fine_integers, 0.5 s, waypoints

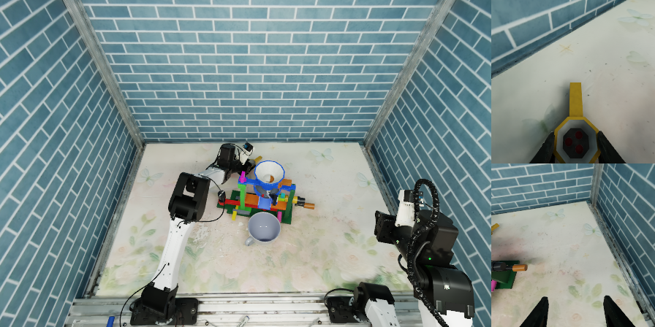R 187 -343 291, 83 -17 -52, -20 -98 0, 52. L 599 24 24, 56 -66 -50, -75 -66 3, 40. Camera -126 62 903, 64 -1 -77, -1 -100 1
18685,-34258,29071,26471,-2635,14784,5208,59872,2383,2445,21914,-9640,12490,3965

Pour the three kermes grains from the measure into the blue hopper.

18682,-34256,29087,26469,-2635,14788,5228,57858,1407,12274,21048,-10953,11984,2548
